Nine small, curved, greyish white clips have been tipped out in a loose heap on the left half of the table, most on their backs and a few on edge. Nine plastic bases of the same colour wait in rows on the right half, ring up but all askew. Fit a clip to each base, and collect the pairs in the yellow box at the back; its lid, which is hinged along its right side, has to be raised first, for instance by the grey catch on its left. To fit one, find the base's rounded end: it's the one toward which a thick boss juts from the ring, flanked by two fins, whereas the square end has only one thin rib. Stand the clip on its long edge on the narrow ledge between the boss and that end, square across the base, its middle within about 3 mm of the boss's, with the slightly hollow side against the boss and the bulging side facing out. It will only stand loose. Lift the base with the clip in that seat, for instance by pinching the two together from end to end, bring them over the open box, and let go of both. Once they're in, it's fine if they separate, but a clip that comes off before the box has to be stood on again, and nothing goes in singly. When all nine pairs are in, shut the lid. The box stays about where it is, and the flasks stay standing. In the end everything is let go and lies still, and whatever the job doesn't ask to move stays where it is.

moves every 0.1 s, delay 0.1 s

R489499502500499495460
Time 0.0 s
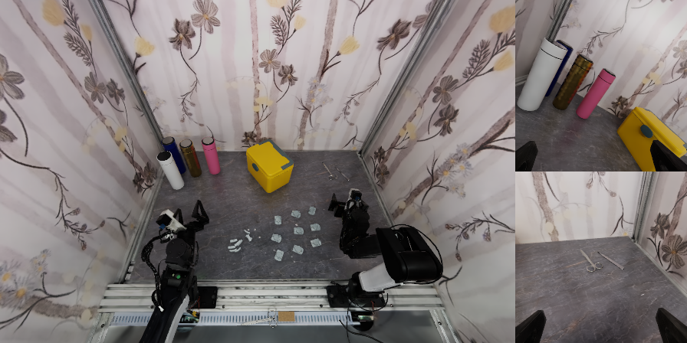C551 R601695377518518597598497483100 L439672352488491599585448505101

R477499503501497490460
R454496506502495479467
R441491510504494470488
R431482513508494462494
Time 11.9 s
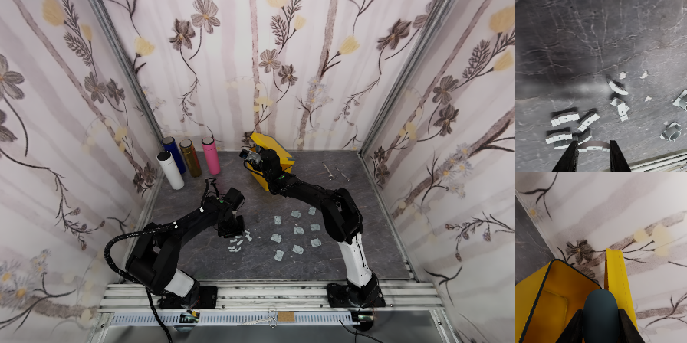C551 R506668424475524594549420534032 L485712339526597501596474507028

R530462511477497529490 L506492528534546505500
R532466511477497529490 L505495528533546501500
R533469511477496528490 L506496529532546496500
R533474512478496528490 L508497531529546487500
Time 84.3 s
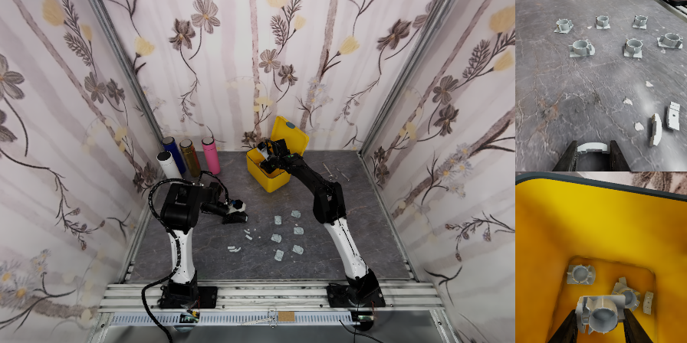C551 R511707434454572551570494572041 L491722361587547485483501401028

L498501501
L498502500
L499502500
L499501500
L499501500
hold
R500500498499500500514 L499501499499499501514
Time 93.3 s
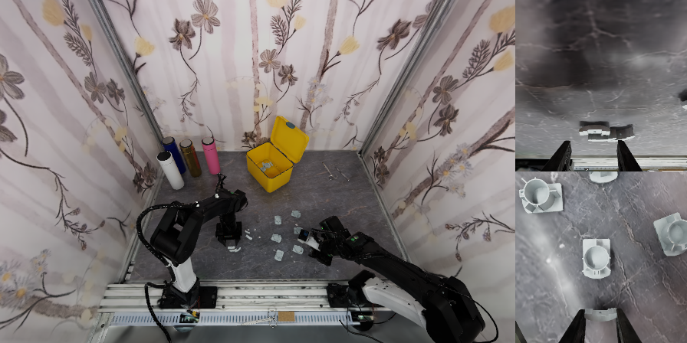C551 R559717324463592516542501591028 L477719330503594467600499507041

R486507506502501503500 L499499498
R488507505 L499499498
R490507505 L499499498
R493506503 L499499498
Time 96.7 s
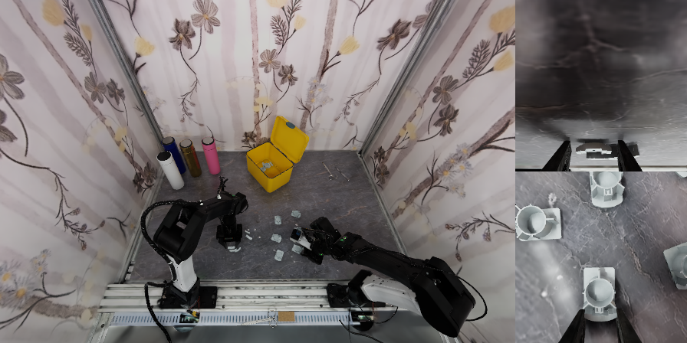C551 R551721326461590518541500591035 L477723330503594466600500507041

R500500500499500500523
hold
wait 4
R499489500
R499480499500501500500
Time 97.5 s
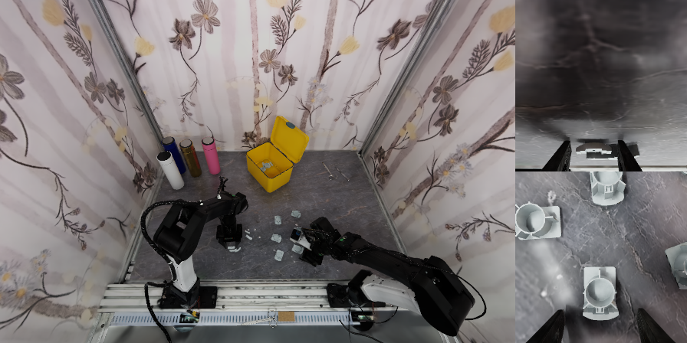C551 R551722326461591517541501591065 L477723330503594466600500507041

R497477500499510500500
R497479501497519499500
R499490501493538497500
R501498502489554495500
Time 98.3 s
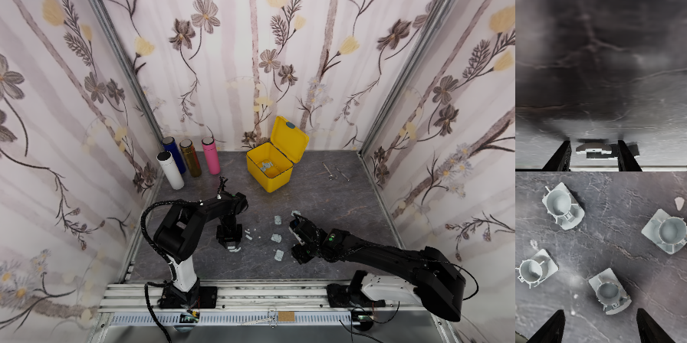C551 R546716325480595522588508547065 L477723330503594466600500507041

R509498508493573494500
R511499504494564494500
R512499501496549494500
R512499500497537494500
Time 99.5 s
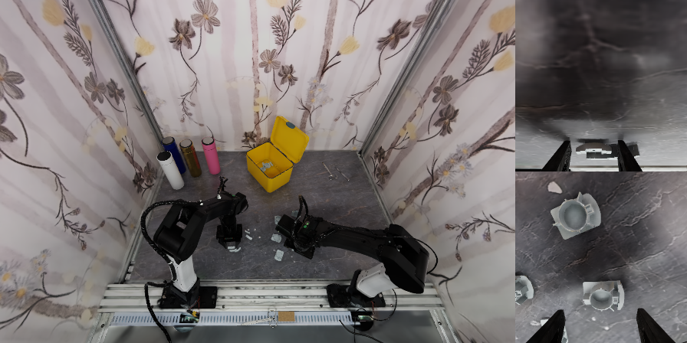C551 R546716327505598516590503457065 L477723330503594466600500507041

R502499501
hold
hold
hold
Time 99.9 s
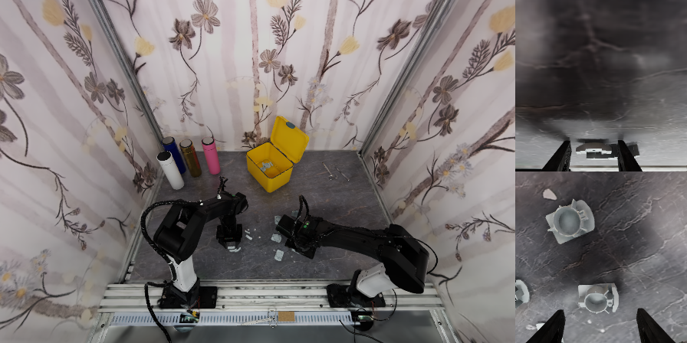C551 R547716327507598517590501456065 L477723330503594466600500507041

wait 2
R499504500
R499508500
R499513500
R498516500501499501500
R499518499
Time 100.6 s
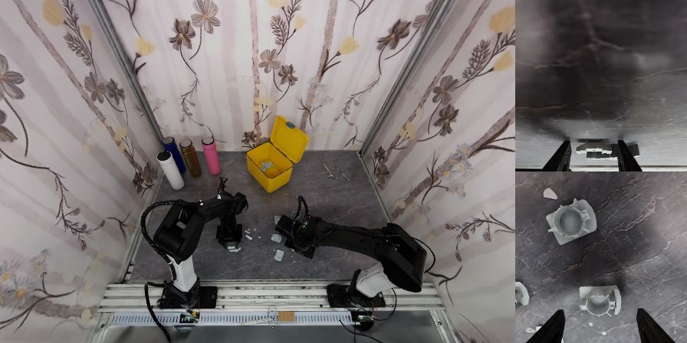C551 R547717328508598517590501456065 L477723330503594466600500507041

R500518499
R500513500
R501508500
R502506500
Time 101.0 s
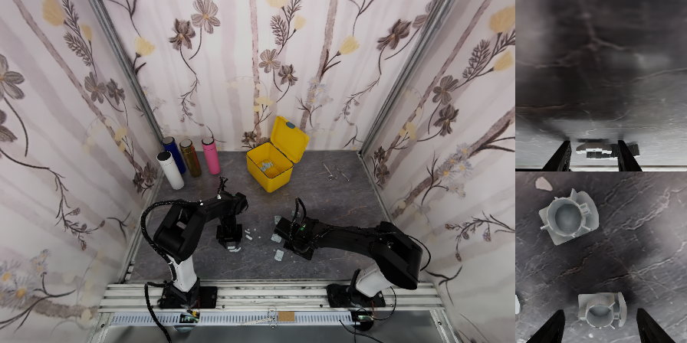C551 R546720328507598518590501457065 L477723330503594466600500507041

R503505499
R503505498
R504505498
R503504498
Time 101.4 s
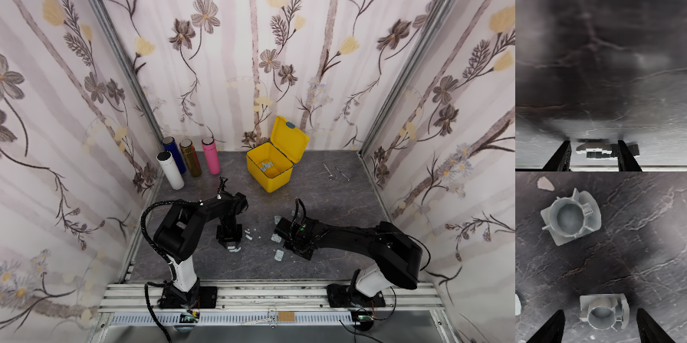C551 R546721328507598518590502457065 L477723330503594466600500507041

R501502500
hold
hold
hold
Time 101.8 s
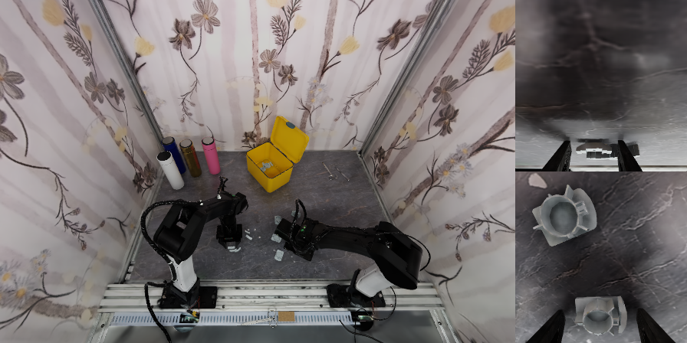C551 R547722328507598518590502457065 L477723330503594466600500507041

hold
hold
R501500499500500499470 L500500500500501499482
R501500499500500499470 L500500500500501499482
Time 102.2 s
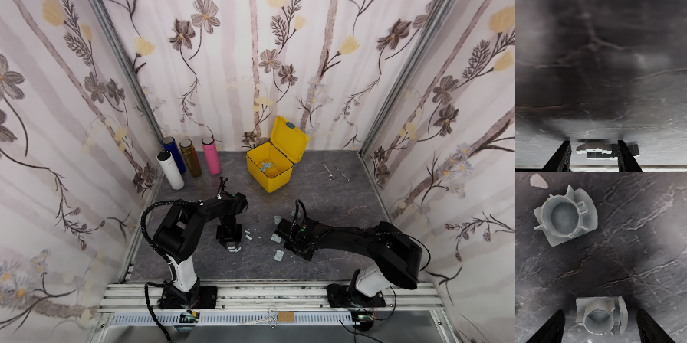C551 R547722328507598518590502457059 L477723330503594466600500507037

R501500500500500499483 L500500500500500500490
R501500499500500499495
R501500499500500499495
R501500499500500500495
R501500499500500500505 L500500501500500499506
hold
R501489499 L500491500
R501478499 L501482500
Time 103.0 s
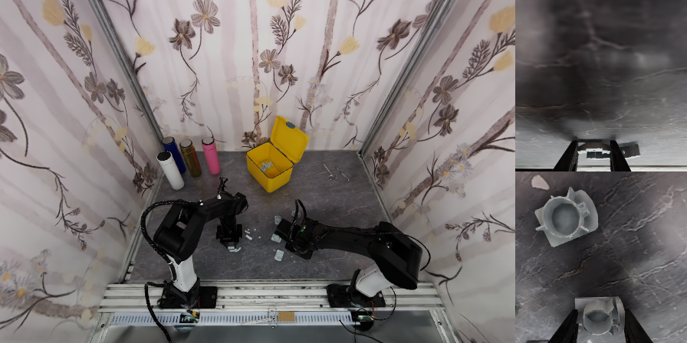C551 R547722328507598519590501457041 L477723330503594465600500507028

R500467512502497500500 L502473503504505499500
R495457527505494501500 L505466509509510497500
R492455552510487500500 L508468519519520492500
R493456570514482498500 L510474524526529490500
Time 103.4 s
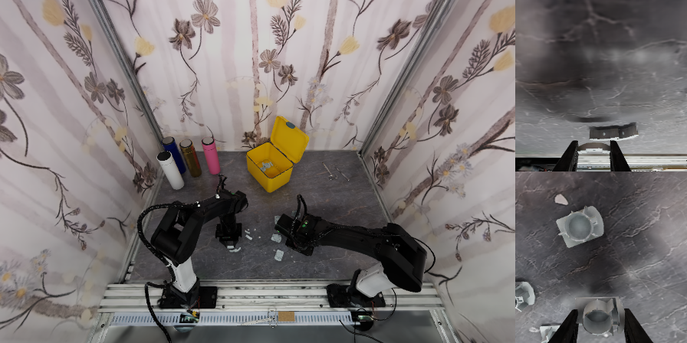C551 R546714331507598521592502460041 L477718329502594467600499502028

R493458581517477496500 L511481528531535488500
R491461586518473495500 L512486532534539487500
R488462588518471495500 L513488536535540487500
R484459591520470496500 L515487541537540486500
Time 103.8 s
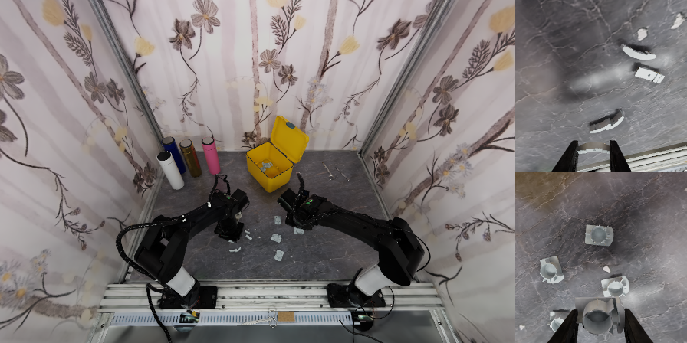C551 R545702354505594535597503477041 L478713333506599489595491470028

R481456594521469497500 L518486543538541484500
R481454595522469498500 L520484544538542482500
R479454595522469498500 L522487546533542475500
R477454595522469499500 L523489548529542469500
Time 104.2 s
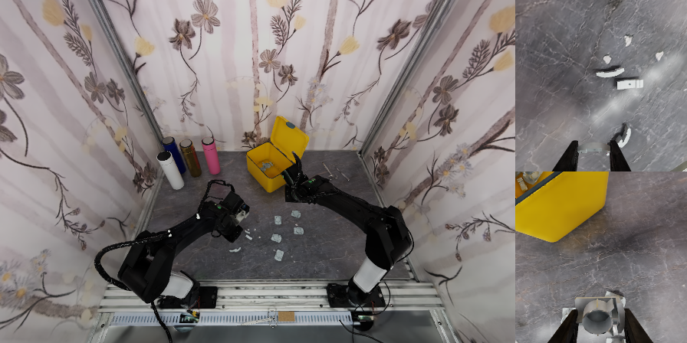C551 R543692380499587549600500503041 L480712339519597511575493434028

R464461592520472501500 L526491546525543465500
R453468589517475503500 L529492542523545462500
R445476584515479504500 L531492538522547461500
R445481579513482505500 L530489536523547459500
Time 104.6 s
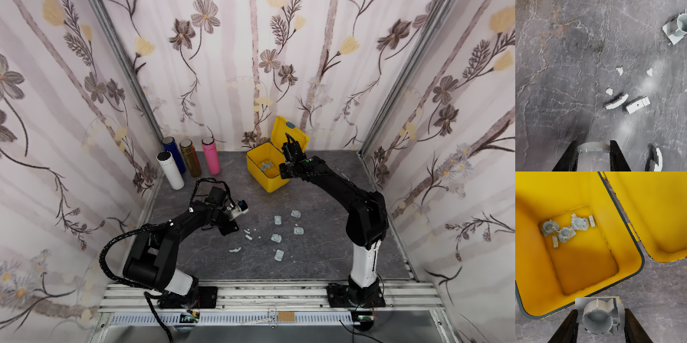C551 R534684408487579560597496526041 L482716349550586510545484412028

R458500562509486504500 L529482538525545458500
R470518548506490504500 L527479537525542458500
R483537534503493502500 L521488526521534465500
R487544532503496503500 L516498514516525472500
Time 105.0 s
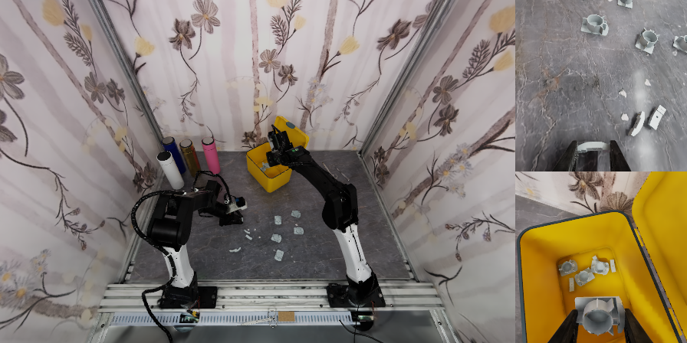C551 R521687426479574564593495537041 L487719360577564494502488401028

R488541534505497504500 L510501503511515481500
R486533536507498506500 L506501503509508486500
R487518534509498507500 L504499506508503491500
R488505530509498508500 L502502508506501493500
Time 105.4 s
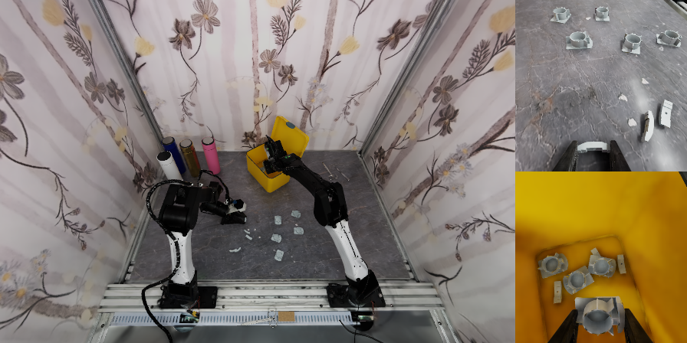C551 R519707431481578560592494538041 L490722360584551484484496401028

R491492525509498508500 L502502508504500495500
R492483522509498508500 L501502507504500496500
R493482519508498507500 L500502507504500498500
R494484517508498506500 L500502507504500498500
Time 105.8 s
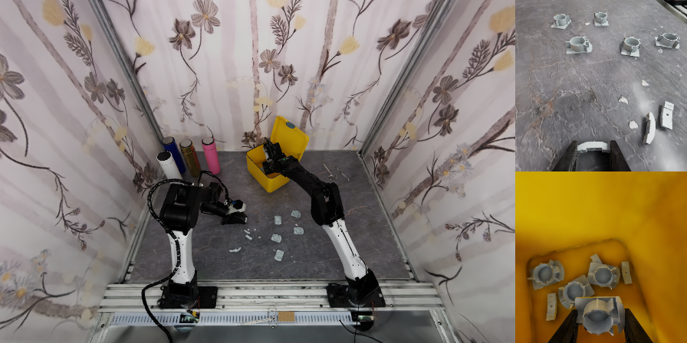C551 R518710434479577561592494538041 L490722360586549484483498401028

R494487516507498506500 L500502507503500498500
R495490514506498505500 L500502507503500498500
R496491513505499505500 L499502507503500499500
R497493509504499504500 L499502507503500500500
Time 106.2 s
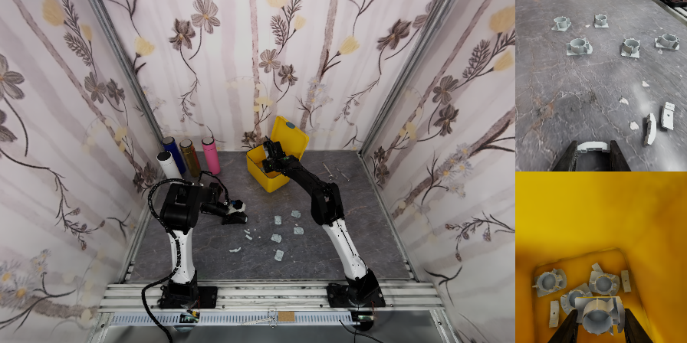C551 R517708436477574563592496539041 L491722360587547484483498401028

R498495505502499502500 L498501506503500501500
R498497502 L498501504
L498502502
R500502498 L498502501
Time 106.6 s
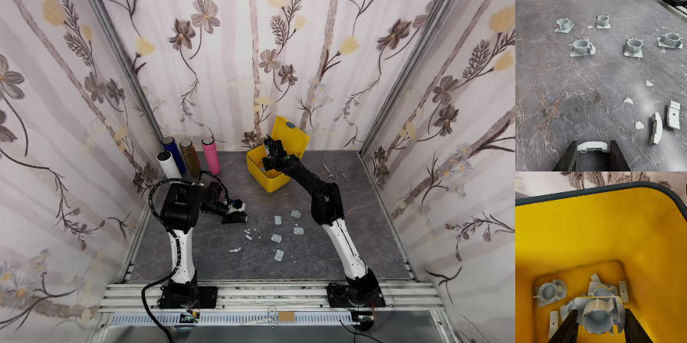C551 R517706439474571566592497539041 L491722362587546485483501401028

R500503497 L498501501
R500504497 L499501501
R501504497
R501504497
R500504497
R500503497
R500503497
R501504498499500500514 L499501500500499501514
R501503498499500500513 L499501500500499501513
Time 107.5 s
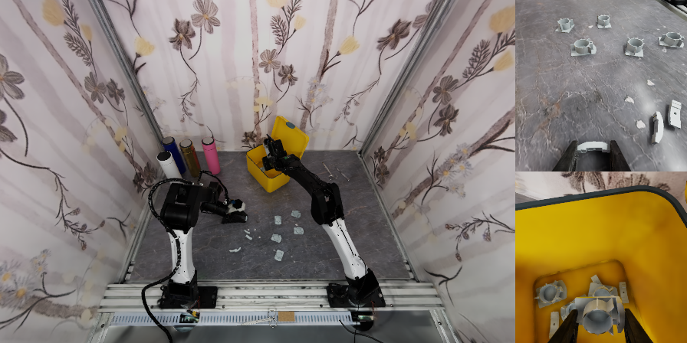C551 R517706439474571566592497539042 L491722362587547486483501401030

R500501499500500500509 L500500499500500500509
R499494501 L500499496
R499493502 L500499496
R499494502 L500499496
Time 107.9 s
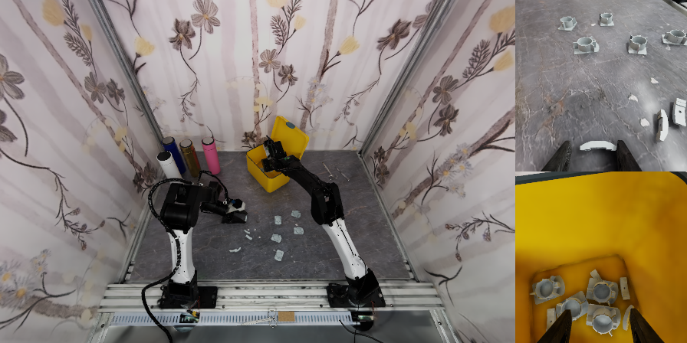C551 R517709438475572564592497539053 L490722363587547487484502401041

R499481497 L500499496
R499469492 L500499496
R502452484 L497492497
R506435477 L494485497
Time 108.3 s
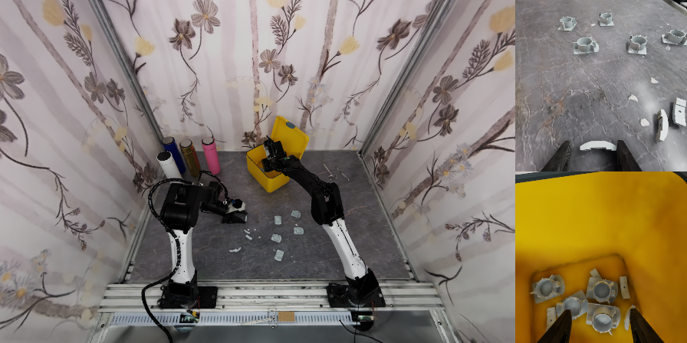C551 R518708437475573564592497539053 L490722363587547487484502401041

R507422473 L488478498498498501500
R507418471503500502500 L484472501498495502500
R498436457499492499500 L469469500497485507500
R489459442495484496500 L457469497495476511500
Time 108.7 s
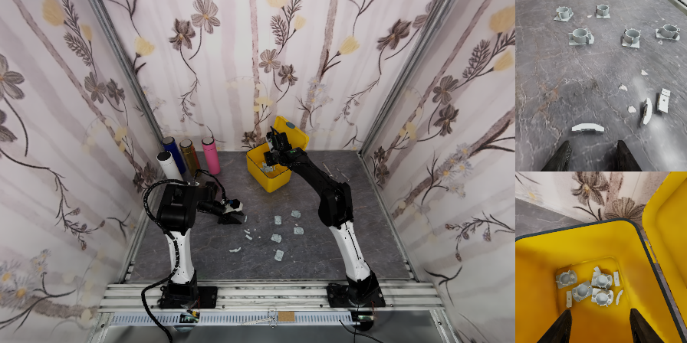C551 R520687431474570566592497540053 L485721361584553487486499401041

R476482424490473493500 L443474492492467516500
R465493413487465492500 L437478494490462519500
R460502409488461492500 L434483494489459521500
R461510409489460492500 L432485494489458522500
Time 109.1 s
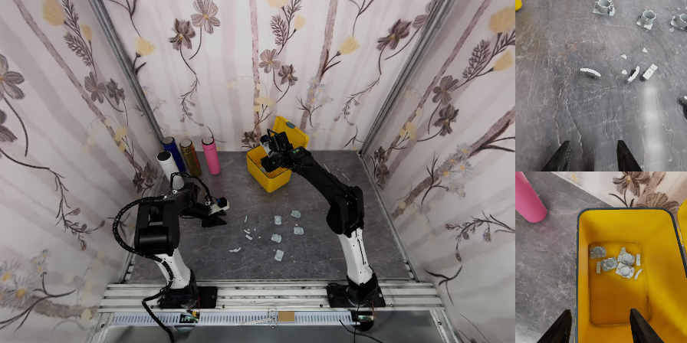C551 R512681411464577552579496561053 L466714357572569509518493402041

R466527414490462491500 L431486491488457522500
R468540422492465491500 L430487489487456522500
R471549428493467491500 L436488488488460520500
R470550432495468493500 L443489488490463518500
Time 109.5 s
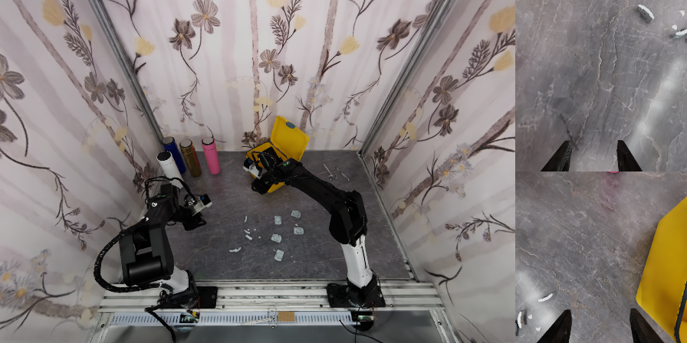C551 R501692384458587527551499586053 L442710354542587526559495420041

R471539443498471496500 L459491492493471513500
R473533453499475498500 L470490497496478509500
R480528470500482500500 L484491502500486504500
R487529482499488500500 L493490506502492500500
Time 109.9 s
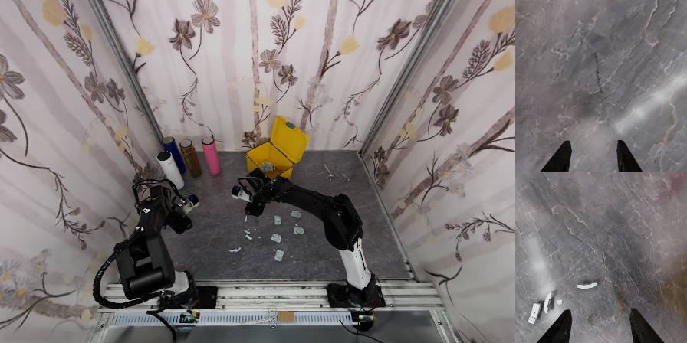C551 R493706366459590511525500597053 L429710349519595524579499439041

R494529491499493499500 L499488510505495498500
R497527495498496499500 L502487511506497497500
R499522497498498499500 L502487513507497497500
R499518498 L503487513507498497500
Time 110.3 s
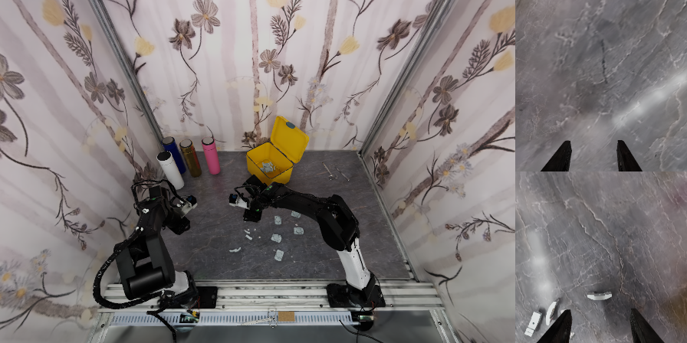C551 R491712363458590508518500598053 L427711348516596522581499442041

R499518497 L503488513507498497500
R500520497 L503490511506499497500
R501521496 L503494507504500498500
R501522496 L502497505
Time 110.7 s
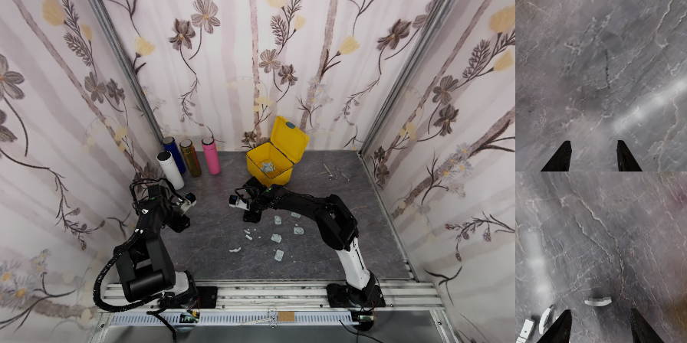C551 R491715363458590509518499598053 L427708350518595526583500444041

R501521496 L501499503
R500520496 L500499502
R500517496
R500513496
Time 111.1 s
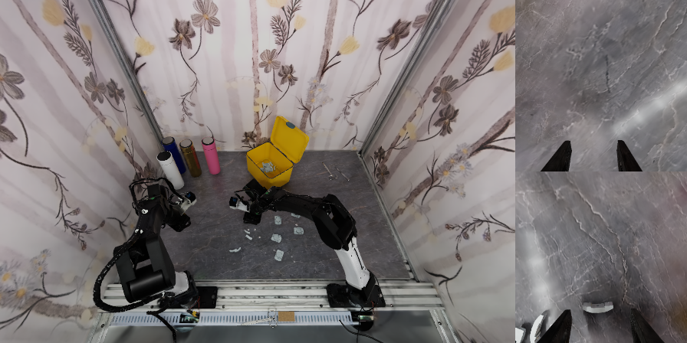C551 R491719363458590509518499598053 L428708351519594528583500444041

R501511496
R501510496
R502510495497499499500
R502510495497499499500
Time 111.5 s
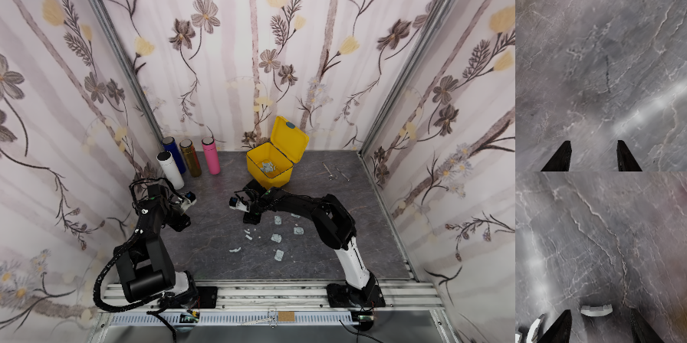C551 R490719363457590509518499598053 L428708351519594528583500444041

R502509495497499499500
R501506497
R501503498
hold
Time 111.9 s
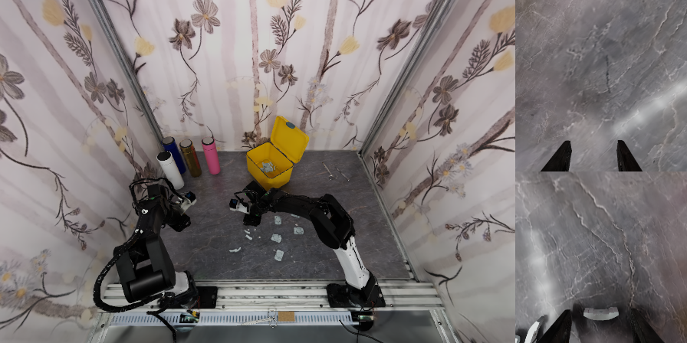C551 R491722362458590506517501598053 L428708351519594528583500444041

hold
hold
hold
R500499500501500500470
R500499500501500500470
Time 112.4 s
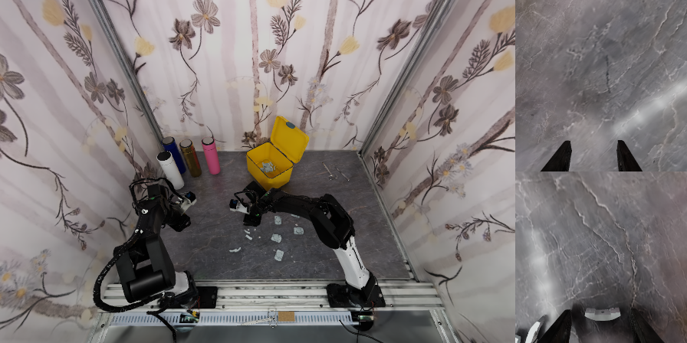C551 R491722362458591506517502599047 L428708351519594528583500444041

R500499500501500500483
R500498501501500500495
R500498501501500500495
R500498501501500500495
R500498501500500500505
hold
R501488501
R501478501
R514468499
